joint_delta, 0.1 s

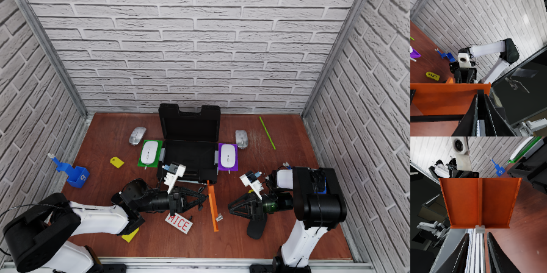R joints -2 103 44 -90 -80 -103, 177 -145 145, -11 99 -9, 68 1 -73, 31. L joints -46 87 25 68 42 -53, 179 -40 220, 4 -100 9, -65 4 76, 11. Camera -119 -43 881, 63 -1 -77, 0 -100 2

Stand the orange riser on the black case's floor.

R500500500500500500499 L498500489512513503489
